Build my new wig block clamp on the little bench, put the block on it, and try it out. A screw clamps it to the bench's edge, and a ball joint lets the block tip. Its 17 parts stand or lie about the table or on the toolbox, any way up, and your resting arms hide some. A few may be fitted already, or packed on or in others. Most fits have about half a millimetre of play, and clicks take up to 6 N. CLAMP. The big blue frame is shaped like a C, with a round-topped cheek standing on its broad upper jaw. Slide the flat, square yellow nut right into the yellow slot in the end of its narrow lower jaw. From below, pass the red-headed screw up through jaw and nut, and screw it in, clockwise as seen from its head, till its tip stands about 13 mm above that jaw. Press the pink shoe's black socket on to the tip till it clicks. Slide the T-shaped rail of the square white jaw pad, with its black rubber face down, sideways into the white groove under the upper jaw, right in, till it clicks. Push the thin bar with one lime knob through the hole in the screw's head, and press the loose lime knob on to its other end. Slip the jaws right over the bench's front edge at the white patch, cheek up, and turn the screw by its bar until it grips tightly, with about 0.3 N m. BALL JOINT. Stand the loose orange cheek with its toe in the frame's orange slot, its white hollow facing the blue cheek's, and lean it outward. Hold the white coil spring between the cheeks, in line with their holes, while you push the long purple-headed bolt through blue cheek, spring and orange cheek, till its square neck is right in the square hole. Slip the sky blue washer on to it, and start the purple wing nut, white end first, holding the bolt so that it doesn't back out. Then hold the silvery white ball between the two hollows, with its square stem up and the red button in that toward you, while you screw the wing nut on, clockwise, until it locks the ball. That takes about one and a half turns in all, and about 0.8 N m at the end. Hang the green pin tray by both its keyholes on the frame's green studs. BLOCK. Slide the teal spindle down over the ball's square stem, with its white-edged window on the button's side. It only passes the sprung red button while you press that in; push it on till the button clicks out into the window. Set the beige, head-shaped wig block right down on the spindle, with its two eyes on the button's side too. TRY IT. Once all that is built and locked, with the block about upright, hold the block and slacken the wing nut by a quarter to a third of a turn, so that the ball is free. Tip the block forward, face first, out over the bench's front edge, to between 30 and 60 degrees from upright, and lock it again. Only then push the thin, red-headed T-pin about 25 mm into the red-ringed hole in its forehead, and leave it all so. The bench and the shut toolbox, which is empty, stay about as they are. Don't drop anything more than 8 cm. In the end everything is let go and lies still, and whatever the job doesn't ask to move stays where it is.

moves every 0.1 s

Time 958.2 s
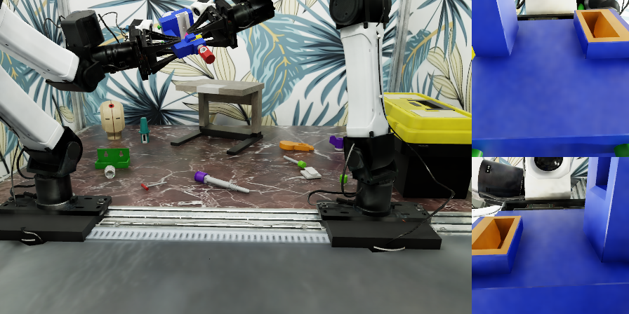C519 R473508468414535463510584554028 L471510465597484516494416447026

R498497504504500502490 L501502497
R499497504503500502490 L501502497
R499498504502500502490 L501502498
R499498503 L501502498
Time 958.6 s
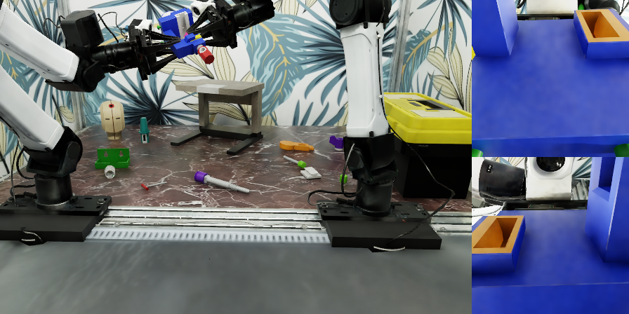C519 R473508469414534463509583555028 L471510465597484516495416447026

R499498503 L501502498
R499498503 L501502498
R499498503 L501502498
R499498503 L501502498
R499498502 L501502498
R499498502 L501502498
R500498502 L501502498
